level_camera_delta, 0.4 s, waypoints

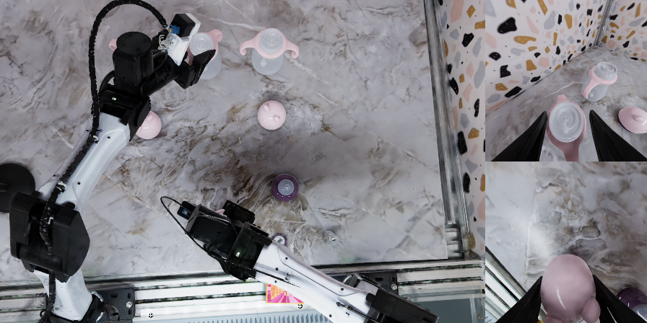R -31 889 -54, -21 97 12, 46 -1 89, 66. L -81 790 328, 62 44 65, 73 -4 -68, 58. Camera 943, 1 99 10, 100 -1 0

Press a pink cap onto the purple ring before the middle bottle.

R558472524498508499489 L500500500500500500500
